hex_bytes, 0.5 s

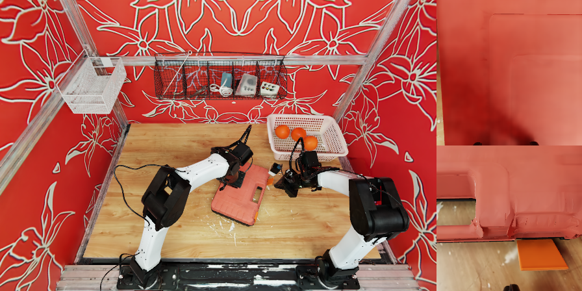R 251 830 467, -56 79 27, 41 -2 91, 0. L 55 805 474, 10 96 27, 92 1 -38, 29. Camera 876, 0 77 64, 100 0 0

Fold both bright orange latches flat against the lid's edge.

7FB8C580C7F880D7FDFFF800800800800800800B1F
